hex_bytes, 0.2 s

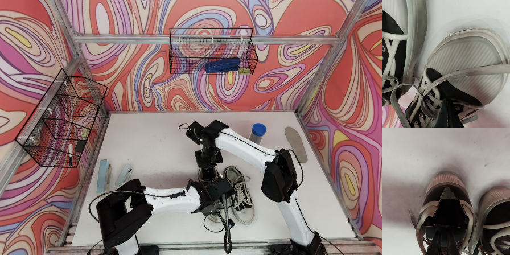R 73 779 451, 0 100 5, 98 -1 17, 6. L 93 827 327, 22 89 40, -75 42 -52, 0. Camera 884, 0 76 65, 100 0 0

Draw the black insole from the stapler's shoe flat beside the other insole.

81B7ED7CF80680E7EEFFF800800800800800800FFF
